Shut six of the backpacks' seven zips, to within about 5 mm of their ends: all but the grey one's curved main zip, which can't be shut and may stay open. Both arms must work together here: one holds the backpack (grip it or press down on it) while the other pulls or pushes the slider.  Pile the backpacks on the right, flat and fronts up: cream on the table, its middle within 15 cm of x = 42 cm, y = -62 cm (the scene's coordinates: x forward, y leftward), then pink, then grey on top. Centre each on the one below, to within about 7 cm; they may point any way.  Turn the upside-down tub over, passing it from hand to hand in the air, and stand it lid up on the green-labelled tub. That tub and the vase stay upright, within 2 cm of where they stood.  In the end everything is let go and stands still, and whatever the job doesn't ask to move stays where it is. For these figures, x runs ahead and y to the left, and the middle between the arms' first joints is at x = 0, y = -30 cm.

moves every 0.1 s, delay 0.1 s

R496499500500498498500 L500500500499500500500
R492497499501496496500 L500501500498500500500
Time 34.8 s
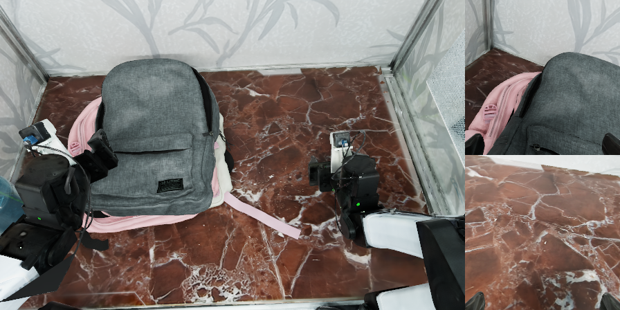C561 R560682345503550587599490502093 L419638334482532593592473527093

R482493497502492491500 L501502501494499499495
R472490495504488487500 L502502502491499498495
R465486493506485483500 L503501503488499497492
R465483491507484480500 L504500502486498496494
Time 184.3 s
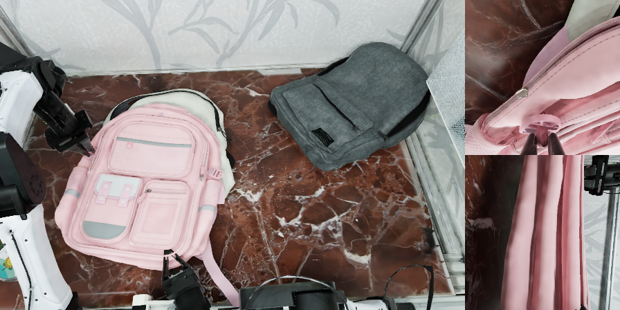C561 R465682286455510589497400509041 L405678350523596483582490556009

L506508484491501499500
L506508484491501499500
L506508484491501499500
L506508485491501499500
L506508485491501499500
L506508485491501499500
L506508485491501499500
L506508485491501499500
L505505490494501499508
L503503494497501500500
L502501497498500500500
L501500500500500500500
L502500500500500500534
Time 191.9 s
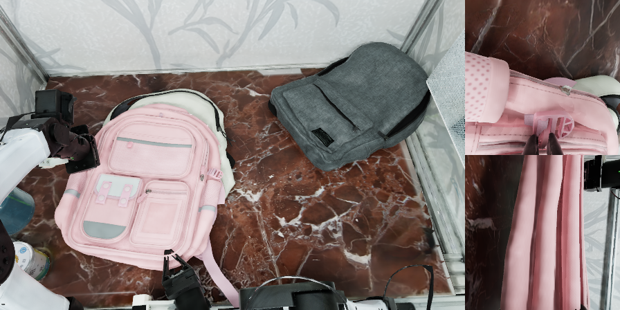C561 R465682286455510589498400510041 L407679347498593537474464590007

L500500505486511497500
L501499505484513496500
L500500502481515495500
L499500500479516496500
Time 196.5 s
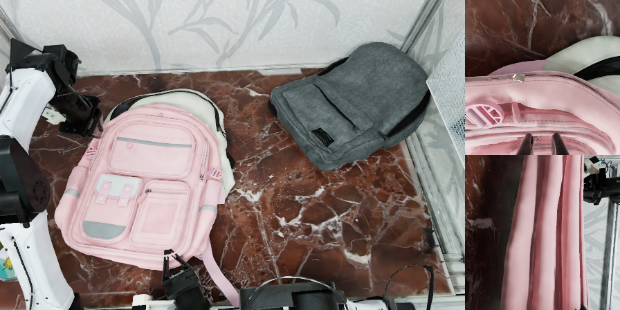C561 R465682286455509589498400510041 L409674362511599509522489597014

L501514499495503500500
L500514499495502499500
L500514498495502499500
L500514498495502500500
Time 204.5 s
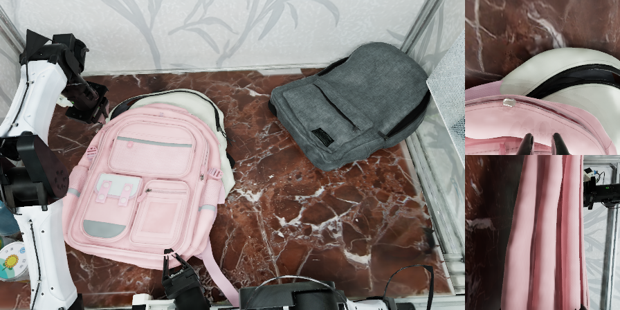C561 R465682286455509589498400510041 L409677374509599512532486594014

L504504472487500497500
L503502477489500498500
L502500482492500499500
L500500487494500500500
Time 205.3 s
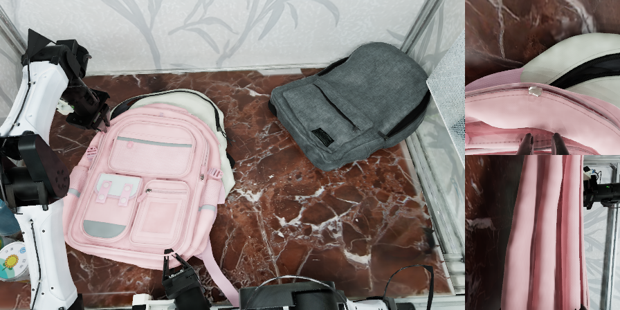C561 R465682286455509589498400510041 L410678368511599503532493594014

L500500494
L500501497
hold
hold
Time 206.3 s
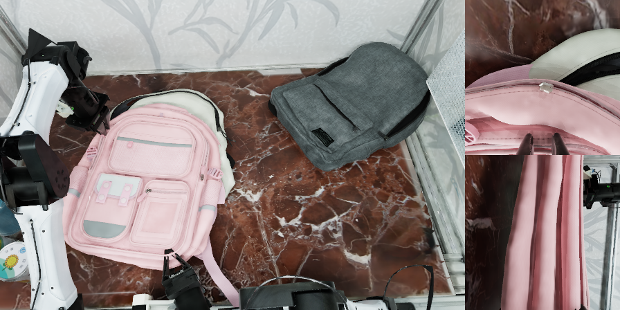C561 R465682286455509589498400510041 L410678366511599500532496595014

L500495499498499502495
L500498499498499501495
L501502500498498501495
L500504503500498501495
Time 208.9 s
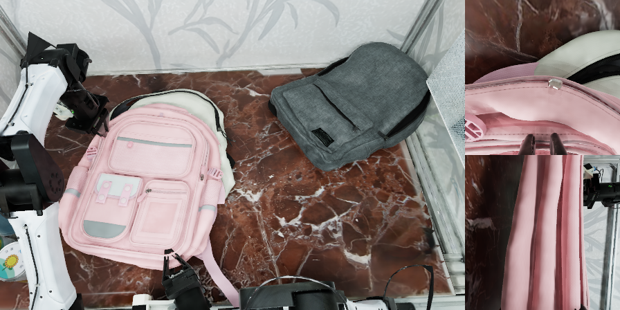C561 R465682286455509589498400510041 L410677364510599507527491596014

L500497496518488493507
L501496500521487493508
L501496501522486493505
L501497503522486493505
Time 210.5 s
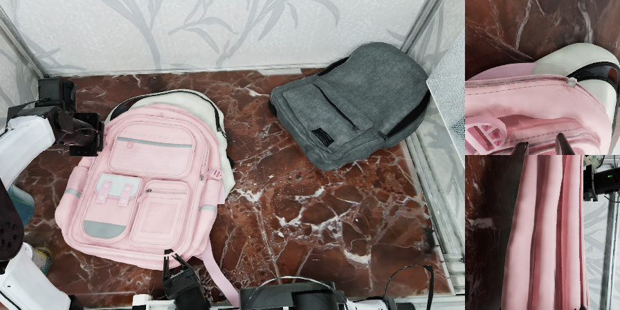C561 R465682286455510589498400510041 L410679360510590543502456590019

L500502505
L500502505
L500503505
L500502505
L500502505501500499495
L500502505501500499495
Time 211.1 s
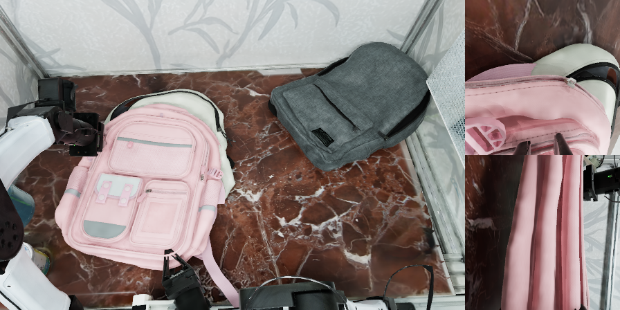C561 R465682286455510589498400510041 L410679360510589544502456590016

L500502505501501499495
L501503504501501499495
L501503504501501499495
L501503504501501499495
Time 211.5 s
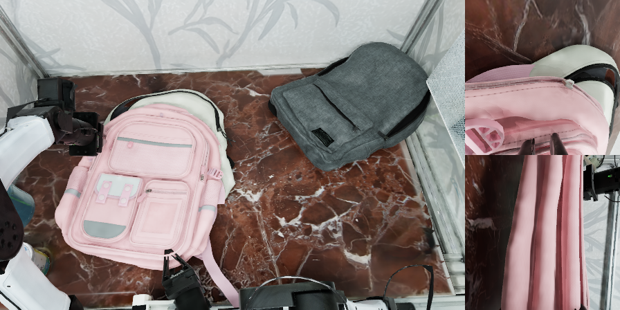C561 R465682286455510589498400510041 L410679360510589544502455589010

L501503503500501499495
L502504502500501499495
L502505501
L502505501
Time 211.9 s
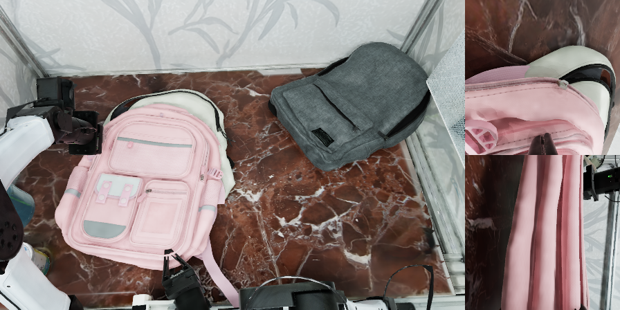C561 R465682286455510589498400510041 L409679361510588546502454589000

L502505500
L502505500
L502505500
L502505500
L502505500
L502505500
L502505500
L502505500
L502505500
L502505500
L502505500
L502505500
L502505500
L502505500
L502505500
L502500500499501499515
L502495500499501499515
L499495503495506499515
L496495507492511500505
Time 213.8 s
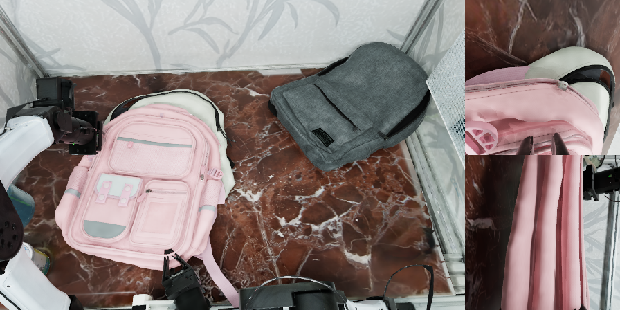C561 R465682286455510589498400510041 L409679361509589544502455589016

L492495511489516501507
L490495511488519501505
L490495510492516501500
L489494511495515502505
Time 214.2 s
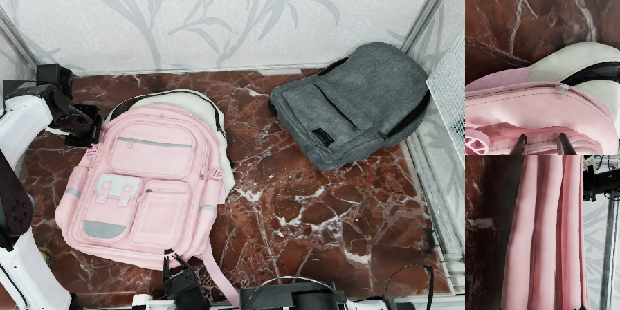C561 R465682286455510589498400510041 L408679363517595527515471595023

L488494512497514503505
L487493513497513503500
L486493513498512503500
L485493514499511503500
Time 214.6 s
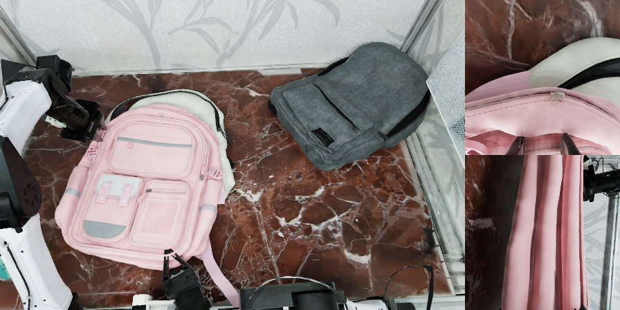C561 R465682286455510589498400510041 L407680364520597516526479594028

L484493515499511503500
L484493514500510503500
L486493512502507503500
L488492511504504503500
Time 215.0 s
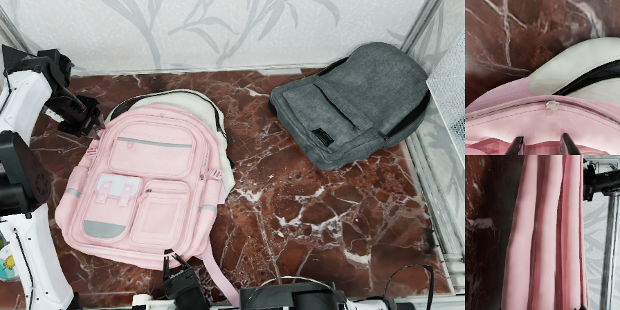C561 R465682286455510589498400510041 L406680366521597508535485593028

L489492510505502503500
L489492511506501503500
L489492511506501503500
L489492511506500503500
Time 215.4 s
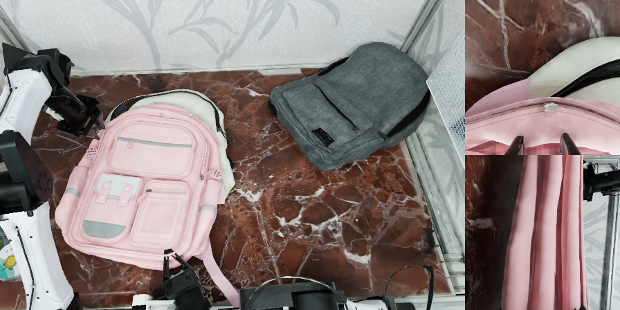C561 R465682286455510589498400510041 L405680366521597507537485592028

L491492510505499503500
L495492508505500502500
L499493504
L501495501
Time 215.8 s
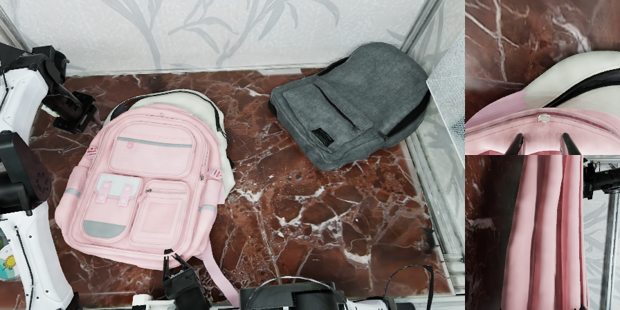C561 R465682286455510589498400510041 L403679369518598512537482591028

L501496499
L502496498
L502496498
L502496498
L502496498
L501496498
L501496498
L501496498
L501496499
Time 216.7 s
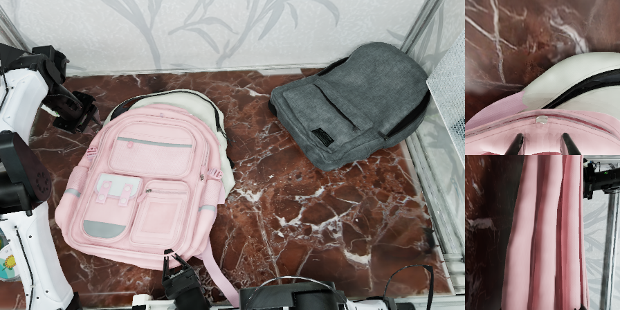C561 R465682286455509589498400510041 L403679369518598512537482591028

L501497499
L501498500
hold
hold
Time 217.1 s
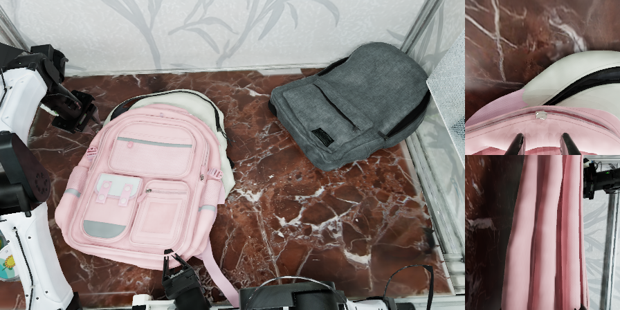C561 R465682286455509589498400510041 L403678369518598512537481591028

hold
L500505501498500501500
L499509503497500502500
L498510503497499502500
L497517503497499502500
L498525500495499501500
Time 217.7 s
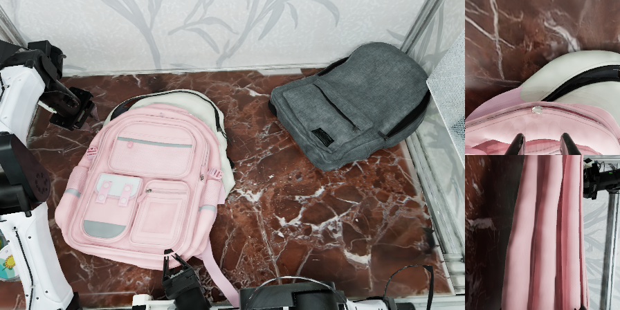C561 R465682286455509589498400510041 L402676370517597514537480591028

L499529499494500501500
L499529499495500501500
L499530500495500501500
L499529500496500502500
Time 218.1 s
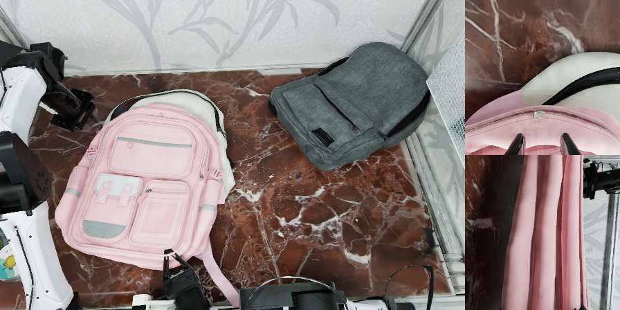C561 R465682286455509589498400510041 L402678369518598512537482591028

L499526501497499502500
L499525501497499501500
L499521502497500501495
L499518503498500501495
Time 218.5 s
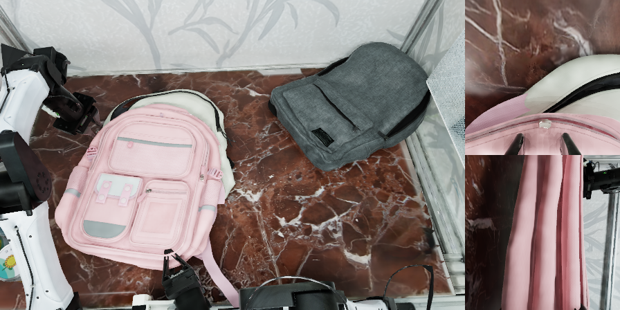C561 R465682286455509589498400510041 L402680369517598511537483591026

L499517502498500501495
L499517502498500501495
L500516501497500501495
L500513500497500501495
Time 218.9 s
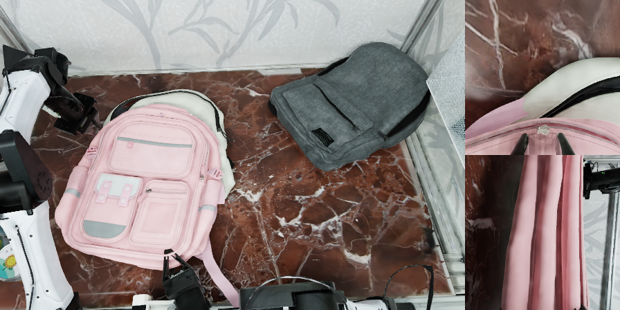C561 R465682286455509589498400510041 L402683370517598510537484591019

L500507500499500501495
L501499500500500500495
L501497499500499500495
L501497499500499500495
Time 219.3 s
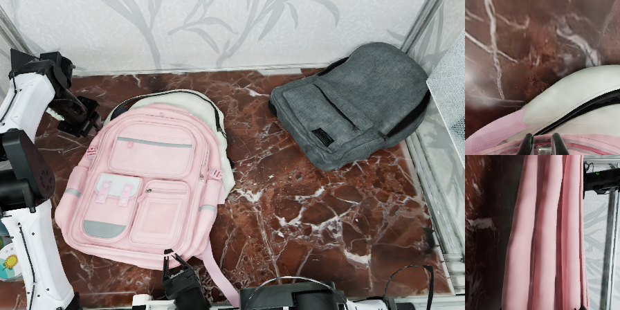C561 R465682286455509589498400510041 L402685370516598510538485591012

L501497498499499500495
L500497497499499500495
L500497498499500500495
L500497498499500500495
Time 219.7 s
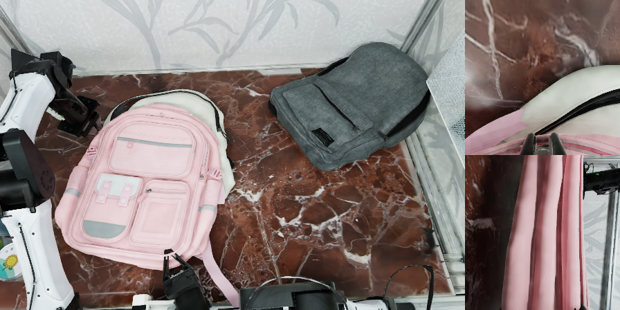C561 R465682286455509589498400510041 L402685370516598510538485591010

L500497498499500500508
L500497498
L500498498
L501498498
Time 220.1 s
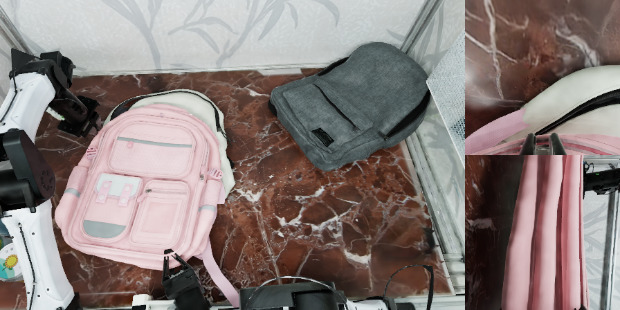C561 R465682286455509589498400510041 L402685370516598510537485592011

L501498498
L501498498
L501498499
L501498499
L501498499
L501499499
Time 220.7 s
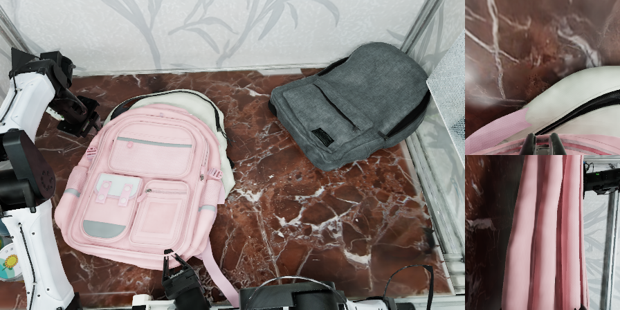C561 R465682286455509589499400510041 L402685370515598509537486592011

L501499499
L502499499
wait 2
L502499501500503499500
L504499504501506499500
L506499507501510499500
L508499509502513499500
L511499512503515499500
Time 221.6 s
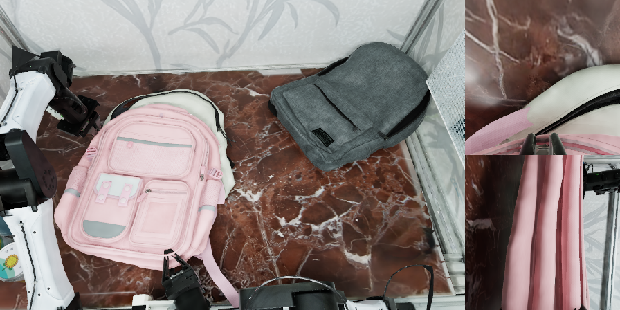C561 R465682286455509589499400510041 L402685370516599506541488590011

L513499515504515498500
L512499515505513498500
L512499515506511498500
L512500516507510498500
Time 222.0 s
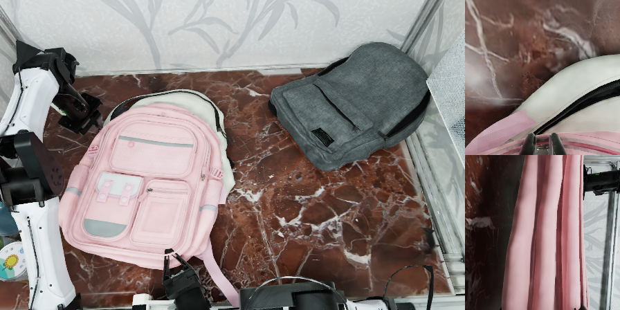C561 R465682286456509589499400510041 L403685371516599504549489586011

L513499517507509498500
L514499519508509498500
L515499520509509498500
R498500499 L513500519509507498500
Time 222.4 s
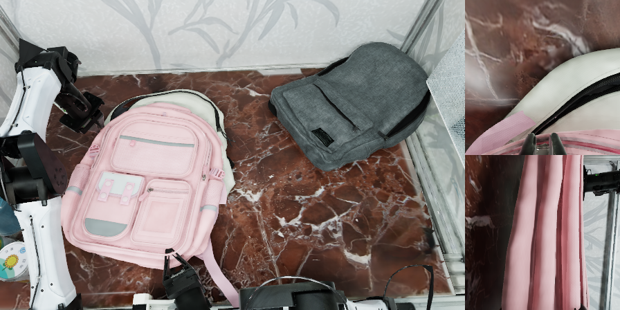C561 R466682287457509590499400510041 L404685372516599503554488584011

R498500498 L512500518508506497500
R498500498 L511500517508505497500
R498500498 L511500517508505497500
R498500499 L511500517508504497500
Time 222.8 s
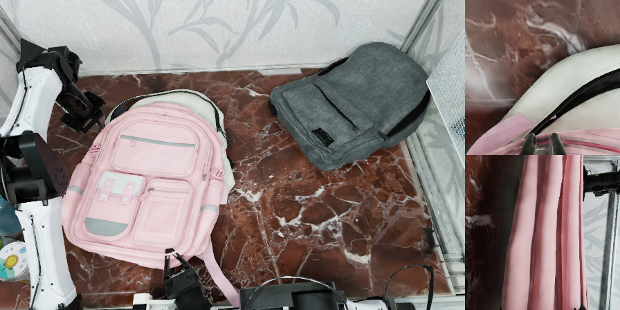C561 R466682287457509590499400509041 L404685372516599504555488583011

R498500499 L511500517508504497500
R498500499 L510500517507503497500
R498500498 L509500515507503497500
R498500498 L508500513505502497500
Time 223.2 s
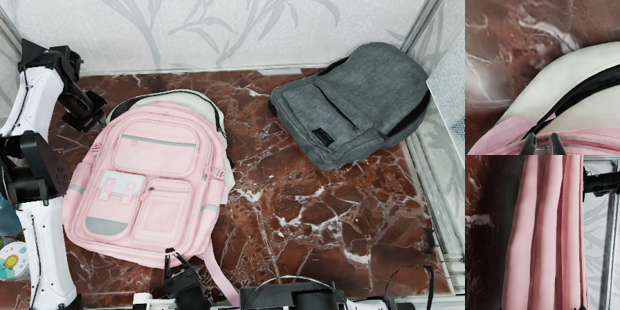C561 R466682287457509590499400510041 L405685373517598505557486581011

R498500497 L506500511505501498500
R498500497 L503500509504500498500
R498500497 L501500507503499499500
R498500498 L499500506
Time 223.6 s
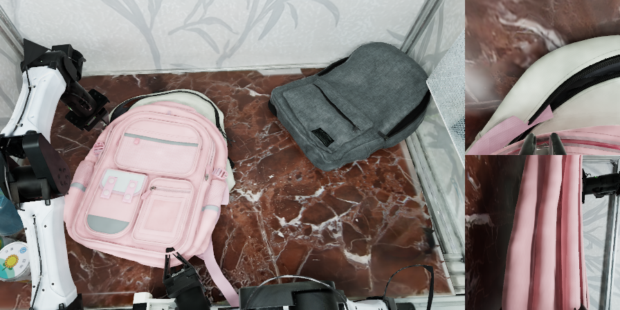C561 R466682287457509590499400509041 L407685375519598507559483579011

R498500497 L499500505
R498500497 L498500504
R498500498 L497500504
R498500498 L497500503
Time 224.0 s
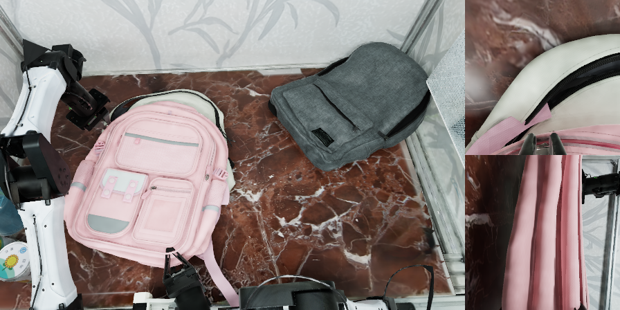C561 R466682287457509590499400509041 L408685375520598507559482579011

R498500498 L497500503
R498500498 L497500503
R498500498 L497500502
R498500498 L496500502
R498500498 L496500502
R499500498 L496500502
R499500498 L496500500500496501500
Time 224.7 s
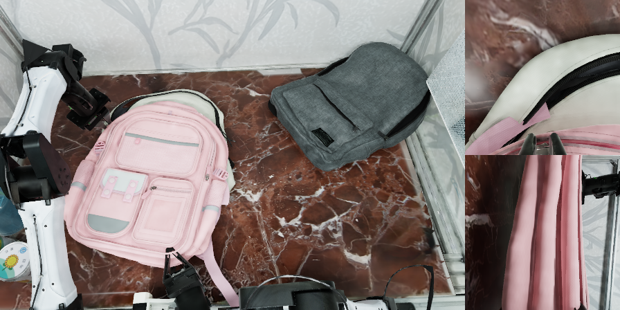C561 R466682287457509590499400510041 L408685376520598508558482579011

L496500498499492501500
R499500498 L496501494497485502500
L495500489495480502500
L492500482495479503500
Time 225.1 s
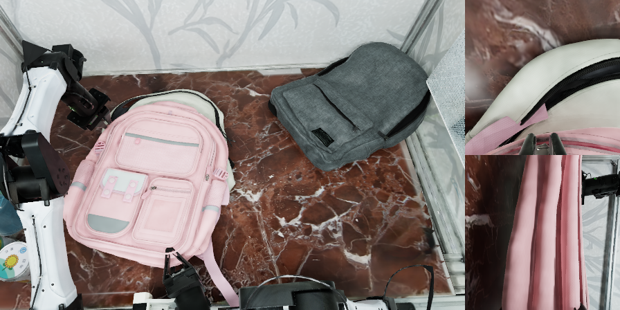C561 R466682287457509590499400510041 L408685376520598510550481585011

L489500475494481503500
L486500468493483503500
L483500463491484503500
L482500456489484503500
